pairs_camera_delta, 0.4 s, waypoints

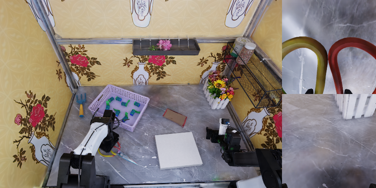R 443 211 939, 6 -34 94, 100 8 -3, 92. L -162 285 848, 0 66 75, 52 -64 56, 36. Camera 910, 0 -67 -74

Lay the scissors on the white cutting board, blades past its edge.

R: position x=+0 y=+0 z=+0 | L: position x=+72 y=-15 z=+4 rotation rx=-1.0 ry=+20.5 rz=+22.8 grip=-7
